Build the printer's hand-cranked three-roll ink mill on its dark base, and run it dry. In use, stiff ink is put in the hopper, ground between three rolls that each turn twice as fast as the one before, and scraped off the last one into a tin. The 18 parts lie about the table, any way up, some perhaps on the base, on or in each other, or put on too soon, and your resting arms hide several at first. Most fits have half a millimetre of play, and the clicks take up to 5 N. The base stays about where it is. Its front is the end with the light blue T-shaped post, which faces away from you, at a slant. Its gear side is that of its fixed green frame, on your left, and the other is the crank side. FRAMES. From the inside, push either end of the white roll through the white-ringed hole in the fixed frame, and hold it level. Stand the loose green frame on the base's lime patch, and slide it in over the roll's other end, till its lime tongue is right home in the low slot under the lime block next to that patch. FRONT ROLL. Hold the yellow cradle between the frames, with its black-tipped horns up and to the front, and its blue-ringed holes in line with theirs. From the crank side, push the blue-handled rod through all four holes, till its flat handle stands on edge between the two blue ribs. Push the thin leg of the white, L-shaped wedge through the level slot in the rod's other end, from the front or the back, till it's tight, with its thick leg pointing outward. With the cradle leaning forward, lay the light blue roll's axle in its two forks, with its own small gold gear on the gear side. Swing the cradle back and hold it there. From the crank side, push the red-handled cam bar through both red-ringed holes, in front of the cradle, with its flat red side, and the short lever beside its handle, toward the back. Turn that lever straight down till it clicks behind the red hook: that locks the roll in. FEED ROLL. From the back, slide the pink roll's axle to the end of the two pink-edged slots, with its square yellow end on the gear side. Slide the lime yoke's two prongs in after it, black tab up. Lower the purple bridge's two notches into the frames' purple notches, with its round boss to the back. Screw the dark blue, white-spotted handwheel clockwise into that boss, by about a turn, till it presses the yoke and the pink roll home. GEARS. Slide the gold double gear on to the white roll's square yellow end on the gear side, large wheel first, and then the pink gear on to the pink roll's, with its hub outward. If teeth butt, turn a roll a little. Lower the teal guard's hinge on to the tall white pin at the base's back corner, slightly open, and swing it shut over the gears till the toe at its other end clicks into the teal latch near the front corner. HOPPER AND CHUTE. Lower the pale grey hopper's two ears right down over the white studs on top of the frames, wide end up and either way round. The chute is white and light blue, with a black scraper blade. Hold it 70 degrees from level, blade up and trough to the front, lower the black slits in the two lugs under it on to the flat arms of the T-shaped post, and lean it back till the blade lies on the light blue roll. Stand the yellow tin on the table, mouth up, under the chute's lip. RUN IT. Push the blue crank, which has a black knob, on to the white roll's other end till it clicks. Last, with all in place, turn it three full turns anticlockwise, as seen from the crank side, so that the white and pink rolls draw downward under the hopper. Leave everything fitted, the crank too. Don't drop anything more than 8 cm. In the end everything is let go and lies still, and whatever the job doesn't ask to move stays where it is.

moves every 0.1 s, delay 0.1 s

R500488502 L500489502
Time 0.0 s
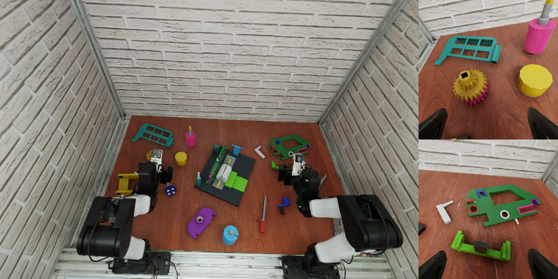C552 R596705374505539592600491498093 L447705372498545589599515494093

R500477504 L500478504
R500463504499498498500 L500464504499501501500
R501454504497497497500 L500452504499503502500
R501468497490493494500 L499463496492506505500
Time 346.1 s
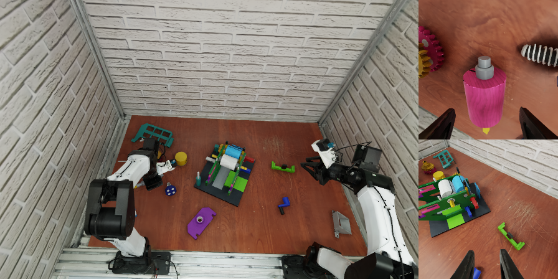C552 R590665353447555565577500564031 L440713357486597521546525415075

hold
hold
hold
hold
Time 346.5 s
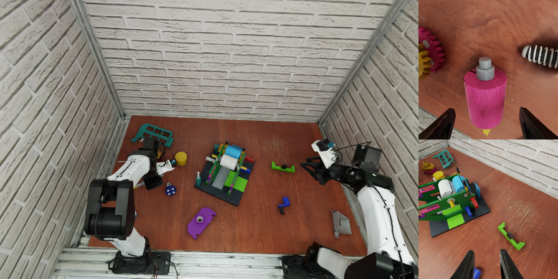C552 R590665353447555565577500564031 L440713357486597522546526415075

hold
hold
hold
L498509503
L495519507
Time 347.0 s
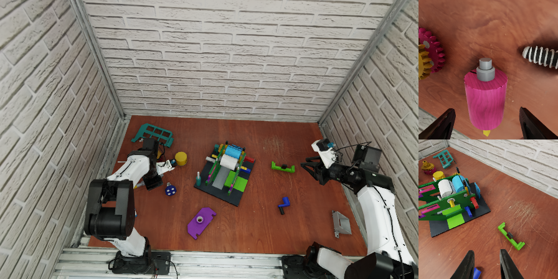C552 R590665353447555565577500564031 L440713357487597522547526415075

L495523508501500500500
L496523508
L498516508
L499511509
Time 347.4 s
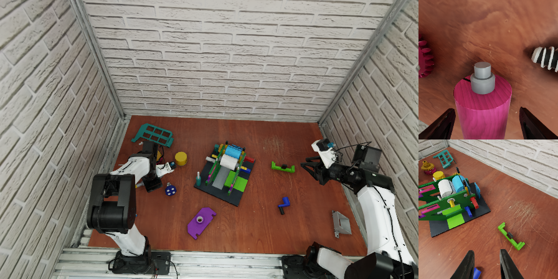C552 R590665353447555565577500564031 L438720358487597521547525415075

L500507507
L500504504
L500502502
L500502501
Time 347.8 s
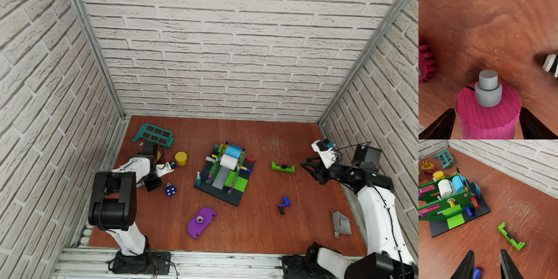C552 R590665353447555565577500564031 L438721360487596523547527416075

L500502500
L500502500
L500502500
L500502500
hold
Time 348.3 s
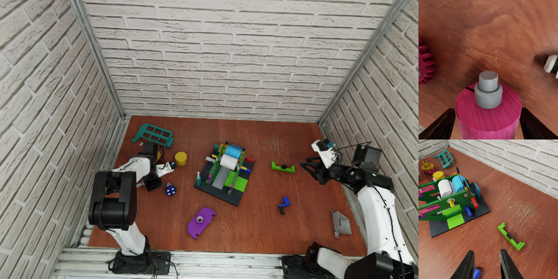C552 R590665353447555565577500564031 L438722360487596523547527416075

hold
L500499500500500500466
L500499500500500500466
L500500500500500500482
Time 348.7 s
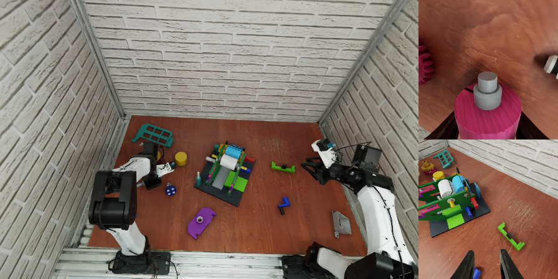C552 R590665353447555565577500564031 L438722360487596523547526416059

L500499500500500500489
L500499500500500500489
L500499500500500500489
L500495500
L500491500
L500482500
L500472501
L500472503
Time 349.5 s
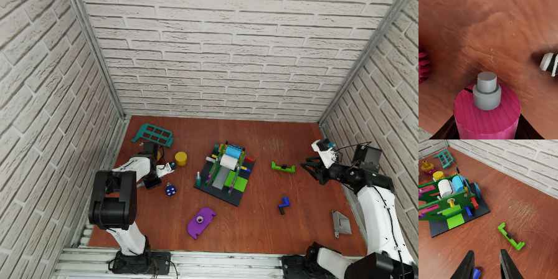C552 R590665353447555565577500564031 L438722359487597521546525415053

L500475505504500500490
L500482503503500500490
L500487502
L500488504503500500490
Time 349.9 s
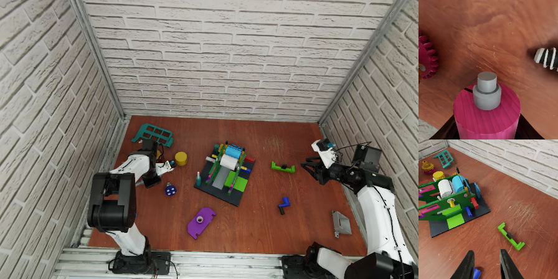C552 R590665353447555565577500564031 L438718359487597520546524415053

L499487506504500500490
L499488506504500500490
L499491505503500500490
L500496503
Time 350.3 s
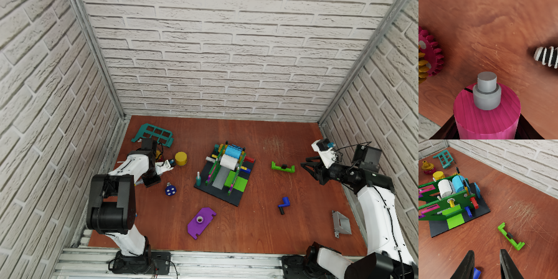C552 R590665353447555565577500564031 L438716359487597522547525415053

hold
hold
hold
hold
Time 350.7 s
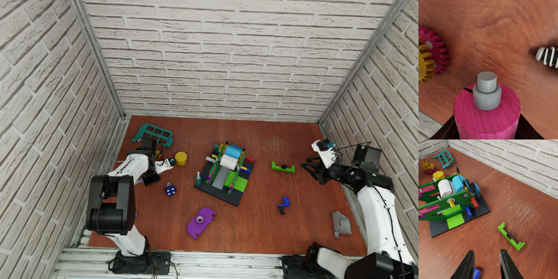C552 R590665353447555565577500564031 L438715360487597523547526415053

L501487501
L501474501
L511456506504505502490
L521446507506509504490
L533447506509514506490
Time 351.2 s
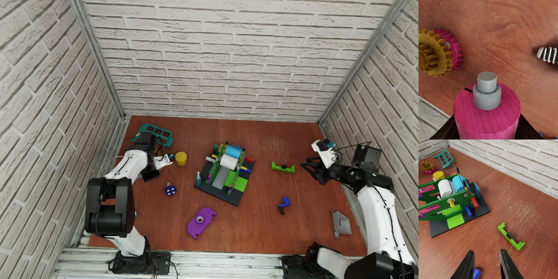C552 R590665353447555565577500564031 L439706362487596526546529416053

L542453505509517507490
L544461503510518508490
L542463504511517508490
L543464504513516508490
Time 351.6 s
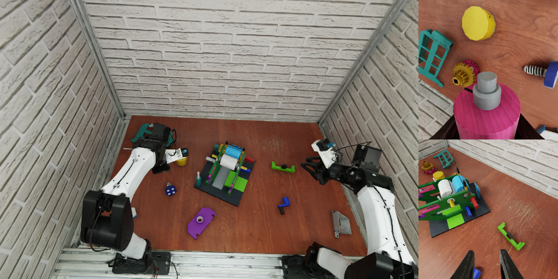C552 R590665353447555565577500564031 L454691365490592539527540412053

L544464503515516507490
L543470501516515506490
L541475501516513504490
L532481504515510503490
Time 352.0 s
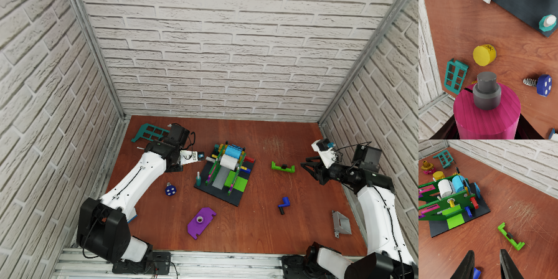C552 R590665353447555565577500564031 L470681363495586551507551414053

L532488502515509502490
L535493499516510502490
L533496498515509501490
L536498496516509500490
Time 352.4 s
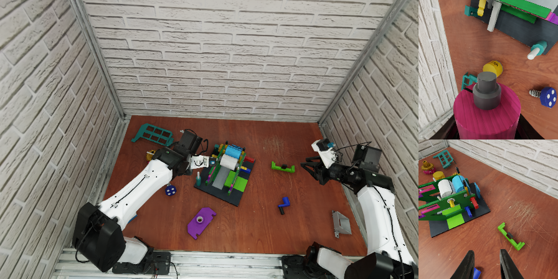C552 R590665353447555565577500564031 L481678361502580560494560420053

L536499496517509498490
L534501495516508498490
L535503491516509497490
L534504490517508495490
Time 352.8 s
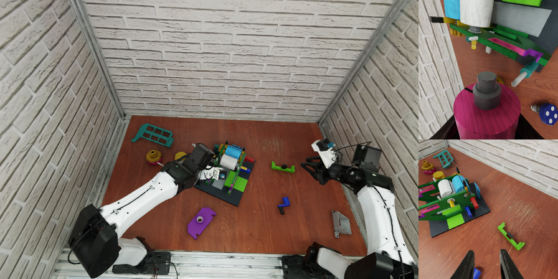C552 R590665353447555565577500564031 L492681356510574567484567428053

L534506487518508494490
L533507485518508493490
L532507485518508491490
L530505485517507490490
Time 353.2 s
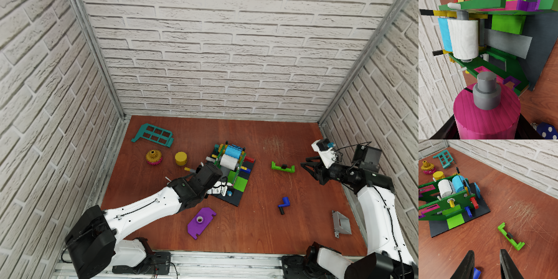C552 R590665353447555565577500564031 L502688348521567571476574437053

L526505490516505490490
L523504495515504489490
L518503499513502490490
L515504501511501491490
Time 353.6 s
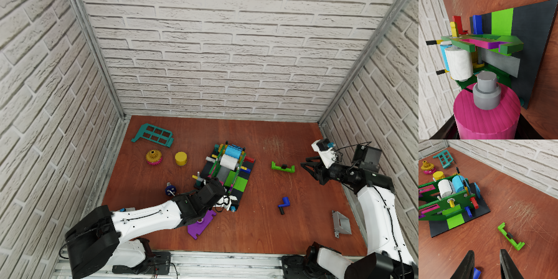C552 R590665353447555565577500564031 L509694342531559575474581447053

L512501503509500493490
L509501506507499494490
L506502507506498495490
L505505508505498496490
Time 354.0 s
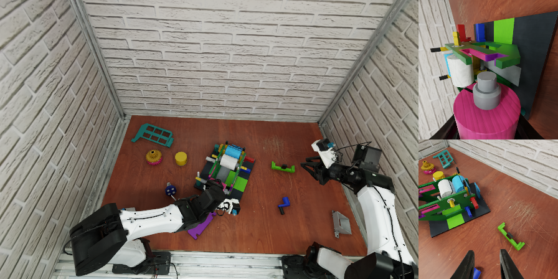C552 R590665353447555565577500564031 L512696342535554576476584452053

L503508507504498497490
L502508507504498497490
L502507506504498497490
L502506506504498497490
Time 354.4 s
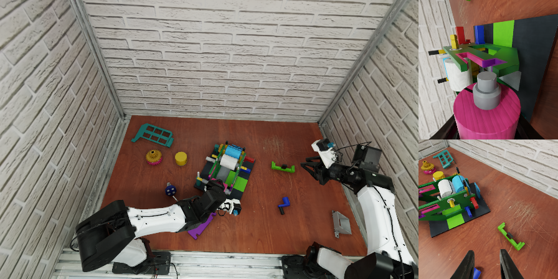C552 R590665353447555565577500564031 L513698342536553577476585453053

L501504506503498497490
L500502505503498497490
L499501504503498497490
L499501503503498498490
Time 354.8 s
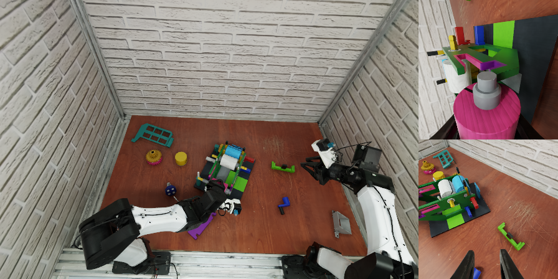C552 R590665353447555565577500564031 L514699343536552577476585453053

L499502503502498498490
L499502503502498498490
L499501503502498498490
L499501502502498498490
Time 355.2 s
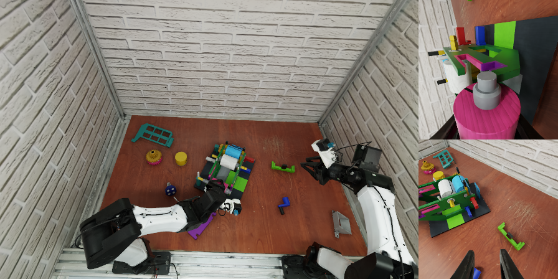C552 R590665353447555565577500564031 L514699343537551578477586454053

L498501502
L498501501
hold
hold
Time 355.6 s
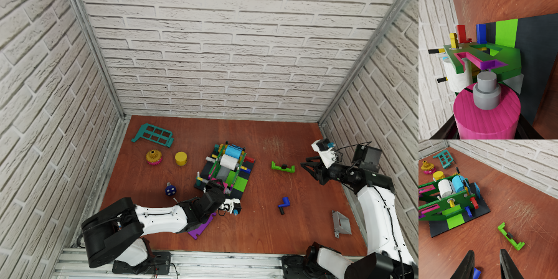C552 R590665353447555565577500564031 L513700344536550579479587455053

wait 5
L502498502
L502498505
L503498507
L505497508501500499490
L506496509
L506496510502500499490
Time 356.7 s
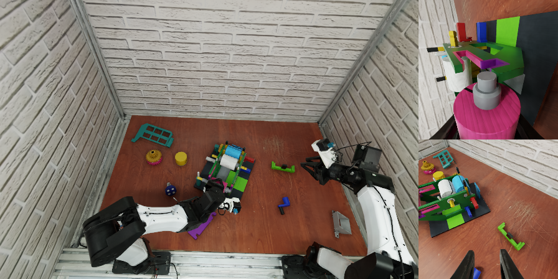C552 R590665353447555565577500564031 L513700345535549580480587455053

L506496510
L506496510
L505497508
L505497506
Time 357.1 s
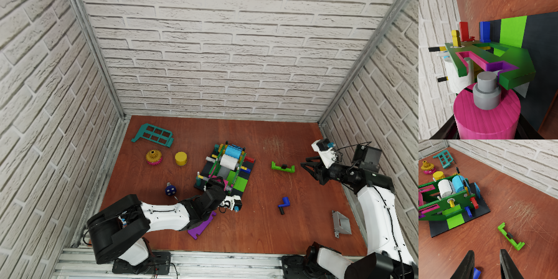C552 R590665353447555565577500564031 L514700347535548580481588456053

L504497504
L504497503
L503497503
L503496503
L503496503
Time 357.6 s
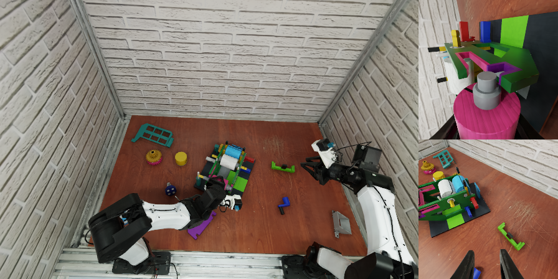C552 R590665353447555565577500564031 L514700348535548580481588456053

L503497502
L502499500
L501502498
L501502498
